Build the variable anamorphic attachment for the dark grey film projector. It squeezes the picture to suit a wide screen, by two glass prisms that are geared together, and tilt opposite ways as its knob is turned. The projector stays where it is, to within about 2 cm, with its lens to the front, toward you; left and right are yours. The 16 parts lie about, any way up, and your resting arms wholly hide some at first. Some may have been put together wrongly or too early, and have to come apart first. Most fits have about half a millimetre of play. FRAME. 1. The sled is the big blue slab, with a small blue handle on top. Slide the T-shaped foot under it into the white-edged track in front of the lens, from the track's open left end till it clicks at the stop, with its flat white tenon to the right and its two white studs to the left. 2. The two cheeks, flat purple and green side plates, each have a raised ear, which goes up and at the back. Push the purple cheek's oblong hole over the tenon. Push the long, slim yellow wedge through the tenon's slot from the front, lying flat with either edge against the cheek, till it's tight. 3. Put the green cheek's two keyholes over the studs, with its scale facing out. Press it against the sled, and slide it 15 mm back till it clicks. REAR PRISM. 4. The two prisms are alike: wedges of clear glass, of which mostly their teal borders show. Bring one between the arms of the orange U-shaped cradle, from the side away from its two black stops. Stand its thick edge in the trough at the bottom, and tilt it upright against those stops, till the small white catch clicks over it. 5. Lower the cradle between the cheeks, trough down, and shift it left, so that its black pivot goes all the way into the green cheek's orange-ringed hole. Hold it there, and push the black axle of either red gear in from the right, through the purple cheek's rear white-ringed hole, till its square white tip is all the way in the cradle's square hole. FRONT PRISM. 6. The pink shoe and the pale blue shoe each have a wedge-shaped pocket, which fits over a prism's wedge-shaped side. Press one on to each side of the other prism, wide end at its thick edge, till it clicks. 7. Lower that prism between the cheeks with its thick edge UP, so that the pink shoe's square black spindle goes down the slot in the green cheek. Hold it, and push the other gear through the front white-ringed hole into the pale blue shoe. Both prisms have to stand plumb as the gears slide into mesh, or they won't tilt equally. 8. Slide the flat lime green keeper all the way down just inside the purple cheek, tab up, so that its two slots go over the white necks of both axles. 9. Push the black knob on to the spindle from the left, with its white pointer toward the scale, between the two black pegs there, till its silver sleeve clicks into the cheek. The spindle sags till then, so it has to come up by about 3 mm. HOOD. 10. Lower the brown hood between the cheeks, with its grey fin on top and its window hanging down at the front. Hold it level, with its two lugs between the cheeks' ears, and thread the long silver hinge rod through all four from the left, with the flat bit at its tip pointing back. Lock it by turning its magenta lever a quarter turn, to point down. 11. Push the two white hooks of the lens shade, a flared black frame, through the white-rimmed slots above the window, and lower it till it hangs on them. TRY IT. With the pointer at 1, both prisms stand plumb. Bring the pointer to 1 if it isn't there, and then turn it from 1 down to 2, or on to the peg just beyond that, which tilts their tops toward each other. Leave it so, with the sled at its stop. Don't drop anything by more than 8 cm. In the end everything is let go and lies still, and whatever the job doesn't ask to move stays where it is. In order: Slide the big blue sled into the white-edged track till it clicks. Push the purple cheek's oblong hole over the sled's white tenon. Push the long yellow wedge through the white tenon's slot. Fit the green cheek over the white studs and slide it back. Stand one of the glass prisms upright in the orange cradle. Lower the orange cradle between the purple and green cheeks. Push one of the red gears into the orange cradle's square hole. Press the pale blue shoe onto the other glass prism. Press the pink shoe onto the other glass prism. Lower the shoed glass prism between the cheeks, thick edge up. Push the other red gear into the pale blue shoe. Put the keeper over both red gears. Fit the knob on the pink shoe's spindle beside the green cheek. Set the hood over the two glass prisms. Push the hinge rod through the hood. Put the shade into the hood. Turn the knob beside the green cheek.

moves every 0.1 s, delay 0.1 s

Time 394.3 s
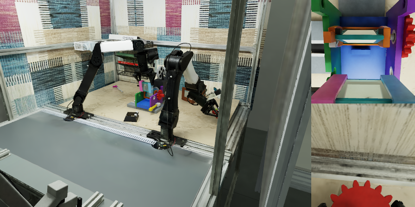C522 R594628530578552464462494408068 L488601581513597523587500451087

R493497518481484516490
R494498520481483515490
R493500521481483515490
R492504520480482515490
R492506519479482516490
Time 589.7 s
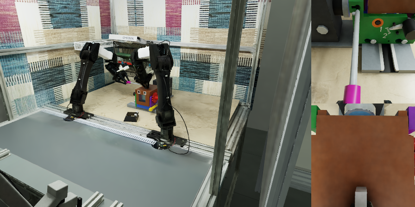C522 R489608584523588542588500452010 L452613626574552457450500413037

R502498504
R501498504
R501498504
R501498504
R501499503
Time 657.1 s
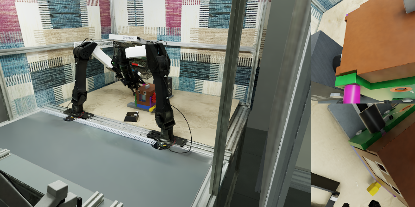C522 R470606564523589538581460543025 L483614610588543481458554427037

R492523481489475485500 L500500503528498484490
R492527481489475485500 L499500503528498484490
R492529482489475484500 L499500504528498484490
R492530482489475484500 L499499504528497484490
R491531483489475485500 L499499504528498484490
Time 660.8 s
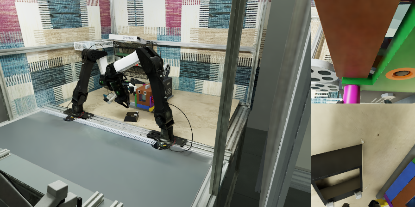C522 R461626548530589534507462592025 L485615612600506501494599492037

L498499502507498494490
L498498502506498495490
L497498501503498497490
L497498501502498497490
L497499501502498497490
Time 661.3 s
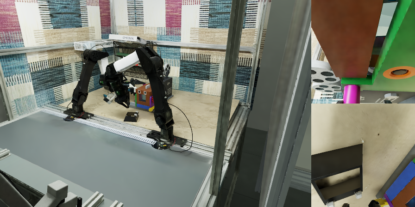C522 R461626548530589534507462592025 L485615612600504501496600497037

L497498501502498497490
L497498501501498498490
L497498501
L497498501
L497498501
L497499501
L497499501
L497498501
L497498501
L497499501
L499499501500499499516
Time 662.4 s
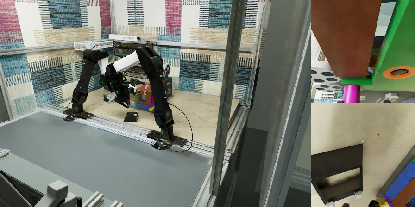C522 R461626548530589534507462592025 L485615612600503501497600498037

L500499500500500500516
L493498503500499500512
L483499522499491500500
L480498523498491500500
L480496528498488500500
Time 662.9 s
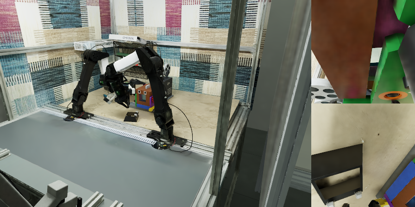C522 R461626548530589534507462592025 L484615605599503488497600499051

L482493536499484499500
L483492540500482499500
L483493545500480499500
L483493546500479499500
L483493546500478499500
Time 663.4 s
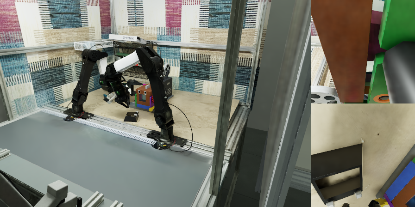C522 R461625548530589534507462592025 L480615601598503481496600499051

L486493545500478499500
L489493545500478499500
L491493545500478499500
L492493545500477499500
L492493545500477499500
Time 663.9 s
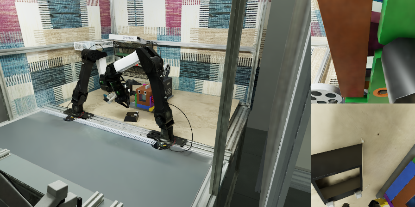C522 R461625548530589534507462592025 L479615601598503480496600498051

L492494546500477499500
L494495542500478499500
L497497533499482499500
L500498524499485500500
L500499519500488500500
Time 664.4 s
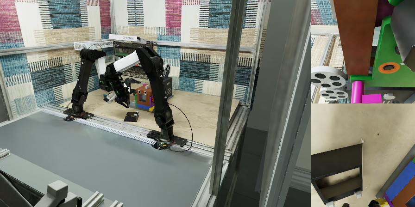C522 R461625548530589534507462592025 L476614608599502489497600498051

L500500516500490500500
L500501513500492500500
L500501510500494500500
L500501506500497500500
L500502502
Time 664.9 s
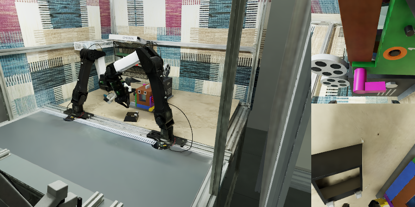C522 R461625548530589534507462592025 L476613612600502498498600498051

hold
L501502499
L501502499
L501502499
L500502499
L501502499
L501502499
L500502500
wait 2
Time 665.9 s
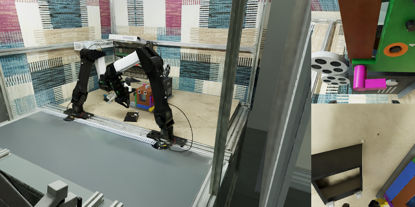C522 R461625548530589534507462592025 L476613613600502500498600498051

hold
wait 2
R506511504
R510521507
R512527509
R507524511
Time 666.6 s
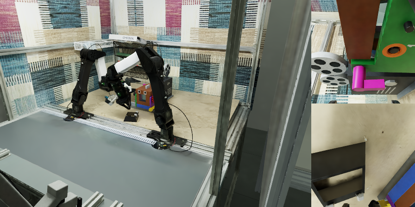C522 R464629548531589533506463593025 L476613613600502499498600498051

R500519512502498503500
R497516511502498503500
R498516510
R498515508
R499515506
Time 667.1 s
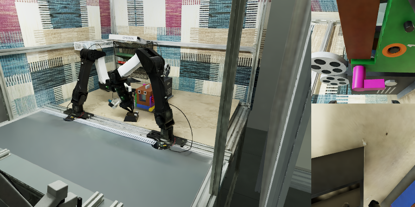C522 R467635551530589534506463593025 L476613613600502499498600498051

R499514505
R500515505
R500515505
R501516504
R500514503
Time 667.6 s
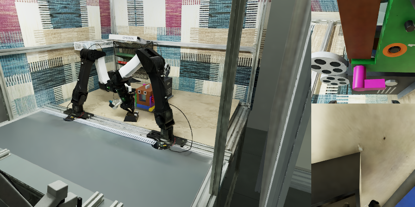C522 R467637552529589535507462592025 L476613613600502499498600498051

R499512502
R499511501
R499511500
R500511500
R500510500
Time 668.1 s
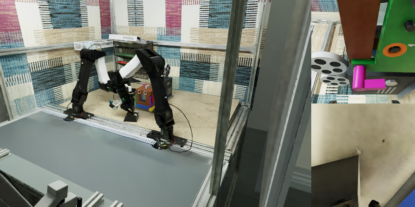C522 R467638553528589535507462592025 L476613613600502499498600498051

R500507500499500499475
R500503500500500500475
R500501500500500500491
hold
hold
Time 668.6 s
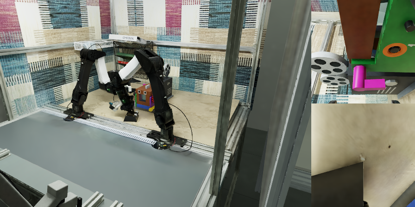C522 R467640553529589535506462592003 L476613613600502499498600498051

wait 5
R500485500499501501498
R500470500499503502498
R500467501499503502498
R498460503499509507498
R499459503499515512498
R501458503498520515498
R501460502498522517497
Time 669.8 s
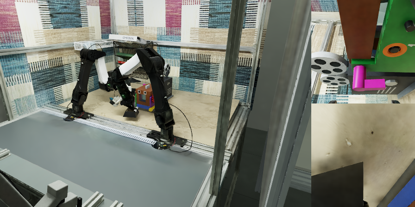C522 R468633554529591529515465593003 L476613613600502499498600498051

R501462500497522517498
R500465499497523517498
R500465499497523517498
R499465499497523517498
R499463498497523517498
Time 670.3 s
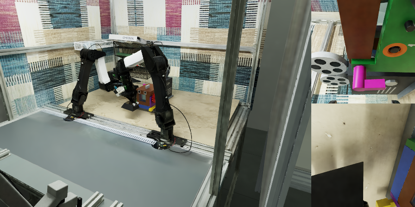C522 R469624557521596518544474586003 L476613613600502499498600498051

R499462498497524518498
R499461498497524518498
R500461497497524518498
R499462497497524517498
R499463496497523517498
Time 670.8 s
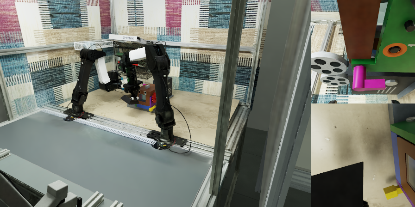C522 R471616558509599509570488570003 L476613613600502499498600498051

R499464496497523517498
R499465496497523517498
R499465496497524518498
R498466497497524518498
R498468497497524518498
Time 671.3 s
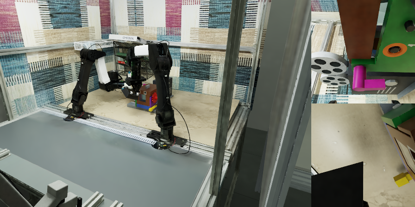C522 R473610559495600502588503548003 L476613613600502499498600498051

R497469498497523518498
R496471499497523518498
R496472500497523518498
R496473501497522518498
R496475502497522518498
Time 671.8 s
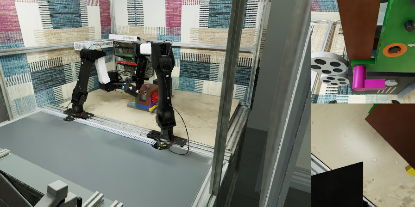C522 R475606559480598497596520520003 L476613613600502499498600498051

R496478502497520517498 L500489490499501500474
R495481501497519516498 L499477480497502499474
R495483501498516514498 L499468473496503499486
R495483502498515514498 L496462467496504498500
R495483504499515515498 L494466465494505498500
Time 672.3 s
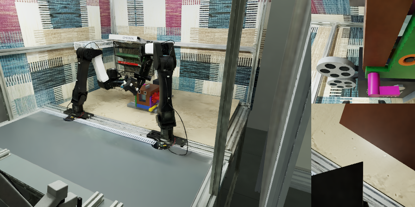C522 R476604560466594496594533494003 L476606609600500497499600498026

R496483503499515514498 L492476467492504500500
R496483503499515514498 L490479466491504501500
R496482504499515515498 L489479464491504501500
R496482505500514514498 L488480466492504501500
R497482505500514514497 L486483464491504501500
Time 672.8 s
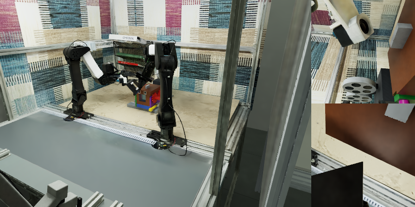C522 R477604561455589497587542474003 L473593596600496491503600494026

R496481505500514514498 L484486464490504501500
R496481505500513514498 L483490464490504502500
R497480505500512514498 L484492469491504501500
R496480504501510512498 L486497474492503502500
R496481503501509511498 L488502479492503503500
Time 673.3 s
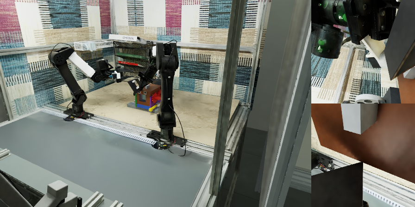C522 R479604563446584500576549457003 L467585583599493485505599488026

R496481503502507510498 L490502481493502503500
R496482503502506509498 L492502484494502502500
R497482502503505508498 L493503486495502502500
R496482501503504507498 L494504488495501502500
R497483501504503506498 L494503489495501501500
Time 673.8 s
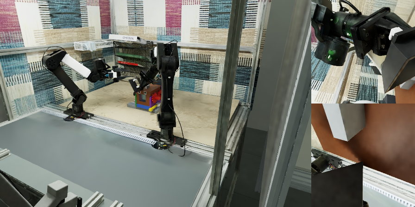C522 R479604563441580502569552449003 L464583578598493482504598483026

R499482503501507509498 L495503491496501501500
R501481504500512513498 L497503494497500501500
R501481504500511512498 L498504495
R499482502501508509498 L498503496
R496483502502504506498 L498503496
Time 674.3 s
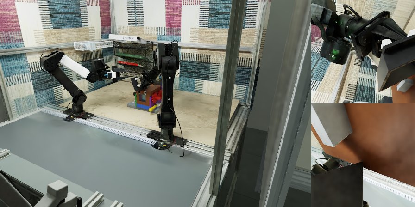C522 R481603564435576505559554440003 L463583576598493482503598481026

R495484501504502505498 L498503496
R495484501504501505498 L498502496
R496484500505500505498 L499501498
R497486500504500504498
R497489500503500502498
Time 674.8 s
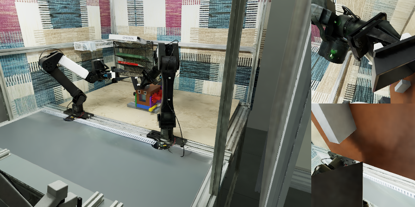C522 R480601564433574507555556439003 L462584575598493482503598480026

R498495501
R500498502
R501499502
R500499502
R500499502
R500499502
R500499502
hold
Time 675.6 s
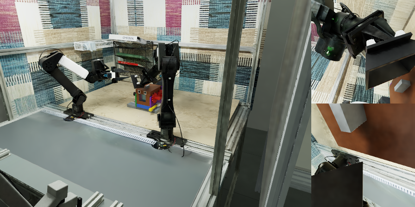C522 R480599564432573508554558439003 L462584575598493482503598479026

hold
hold
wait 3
L510499499
L518499499499501501500
L522497500
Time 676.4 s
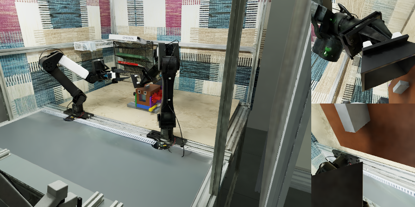C522 R480598565432572509554559440003 L463585574598494481501598478026

L521487504502499497500
L517481505504498494500
L514479504504498493500
L510481504504498494500
L509482503504498494500
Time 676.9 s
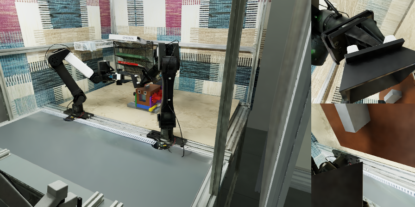C522 R480598565432572509554559440003 L470588574598498480497597475026

L509482503504499494500
L511482501504499494500
L512480500504500494500
L509479501505499493500
L506479503505499493500
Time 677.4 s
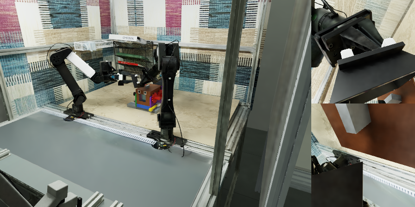C522 R480598565432572509554559440003 L473589573598499481495596474026

L504478503505499493500
R500502499 L504478503505499493500
R500502499 L504479503505499493500
R500502499 L504478503505499493500
R500502498 L503479503504499493500
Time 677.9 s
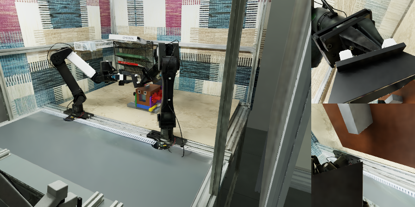C522 R480598565432572510554559440003 L474589573598499481496597474026

R500503497 L502481502504500493474
R500504496 L501483501503500494474
R501504496 L500490500502500496492
R501504496 L499496499
R501504497 L499497499
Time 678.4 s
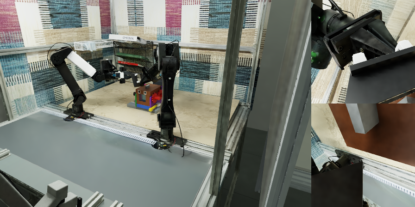C522 R479597566431571510553561441003 L475585574598496482500597477000

R501504497 L499497499
R501504498 L499497499
R501504498 L499497499
R501504498 L499497499
R501504498 L499497499
R501504498 L499497499
R501504498 L499498499
R501504498 L499497500
R501503499 L499497500
R501502499 L499497500
R501502499 L500496500
R501502499 L500497500
R501502499 L500497501
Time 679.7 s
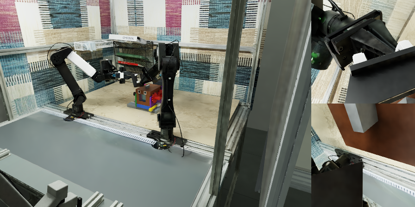C522 R479597565430571510553561441003 L474585574598495482500597477000

R501502499 L500497501
R501502499 L500497500
R501502499 L500497500
R501502499 L500497501
R501502499 L500497501
R501502499 L500498500500500499526
R502502499 L500498500500500499526
R502504498 L500496501501500499518
R503507496496500497498 L501492502
R503507496496500497498 L501493502
R503507496496500497498 L501493502
R503507496496500497498 L496493503
R503507496496501497498 L492494505
R503507496496501497498 L492494503
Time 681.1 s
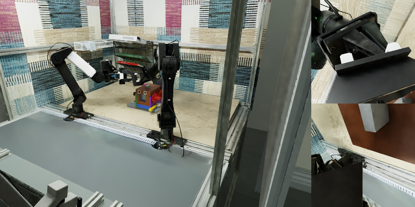C522 R478596566429569512552563443003 L474586574598496481499597477024

R504508496496501497498 L489495503
R505509495495501497498 L488497503
R507510494495501496498 L487499503
R508511494494502495498 L486502503
R509512493494502494498 L485504503
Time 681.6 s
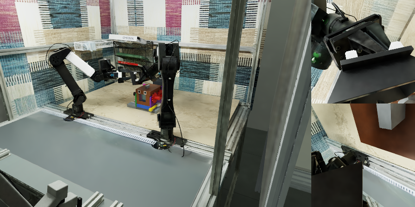C522 R477595567426567512551566446003 L472584574598494480501598478024

R510513494493503493498 L485505503
R510513493493503493498 L488506502
R511513494493503494498 L491506502
R512513494493504494498 L494506502498499502500
R512513494493504493498 L494507502498498502500
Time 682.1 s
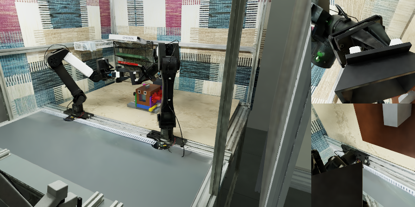C522 R476595567426566512552567447003 L469583575598494479502598479024

R512513494493504493498 L494507502498498502500
R512513494493504494498 L495507502498498502500
R511511495493504495498 L496509501498499503500
R501492504 L503533502492500512500
R496482510506500505498 L507544504489500517500
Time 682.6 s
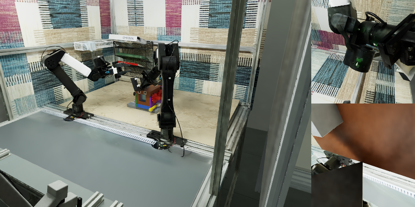C522 R480603562434575505557554438003 L466573574596482480516598487025

R496483510507500505498 L506542503490501516500
R496484509506500505498 L504537502491501515500
R495488506505500505498 L503531501492501513500
R494489505504499504498 L502523500494501510500
R495491503504499504498 L501518499495501508500
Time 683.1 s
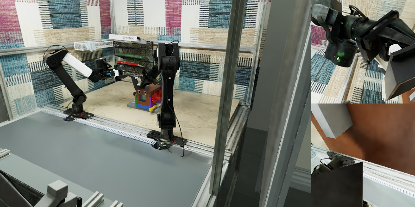C522 R480601564434575507556555438003 L467580575598489481508598482025

R496493502503499503498 L501513499497501506500
R498496501 L501508499498501504500
R499497499 L500504499
hold
hold
